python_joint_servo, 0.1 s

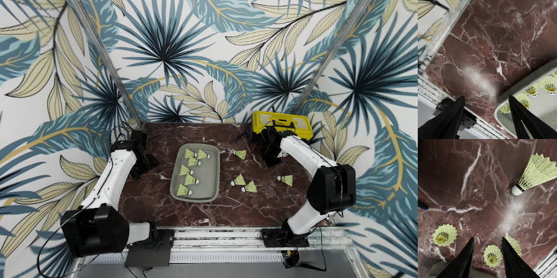R joints 9 101 80 -66 8 80, 332 -275 111, 6 -12 -99, -95 -32 -2, 45. L joints 5 81 70 -72 -6 -39, 261 344 159, 12 11 -99, 70 -72 0, 74. Camera -43 58 798, 62 -2 -78, -1 -100 2
right.servo_j([0.150, 1.758, 1.396, -1.158, 0.136, 1.389])
right.gripper.move(0.045)
left.servo_j([0.084, 1.413, 1.230, -1.252, -0.096, -0.681])
left.gripper.move(0.074)

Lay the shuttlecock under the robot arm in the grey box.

right.servo_j([0.053, 1.706, 1.338, -1.202, 0.181, 1.563])
right.gripper.move(0.046)
